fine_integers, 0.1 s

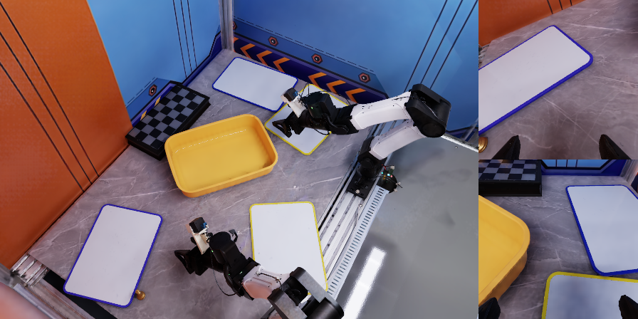R 334 -297 108, 88 -10 -47, -8 -99 6, 92. L 337 266 86, 91 4 -42, -10 -94 -33, 66. Camera -39 547 1175, 31 -47 -83, -84 -54 -1
33367,-29727,10846,26128,-641,15725,9200,33694,26562,8566,-24395,3937,-15524,6556

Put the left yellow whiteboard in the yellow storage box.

29791,-27876,9210,27576,604,13503,9200,31957,24144,8354,-24689,6367,-13960,5170
